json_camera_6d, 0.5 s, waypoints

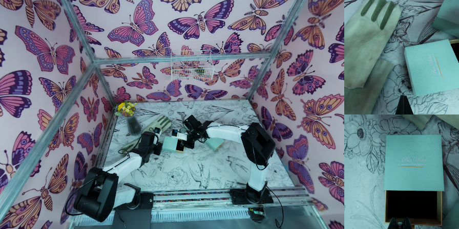R 64 188 888, -48 52 71, 19 -73 66, 12. L -88 185 888, 27 -3 96, 93 27 -26, 0. Camera 872, -2 -65 -76
{"right": {"position": [0.064, 0.188, 0.888], "rotation": [-0.860, -0.447, -0.247, 0.186, -0.725, 0.663], "gripper": 0.012}, "left": {"position": [-0.088, 0.185, 0.888], "rotation": [0.252, -0.963, -0.099, 0.928, 0.269, -0.256], "gripper": 0.000}}

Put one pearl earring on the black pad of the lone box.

{"right": {"position": [0.057, 0.195, 0.904], "rotation": [-0.871, -0.431, -0.235, 0.190, -0.737, 0.648], "gripper": 0.007}, "left": {"position": [-0.087, 0.185, 0.888], "rotation": [0.250, -0.963, -0.099, 0.929, 0.268, -0.257], "gripper": 0.000}}
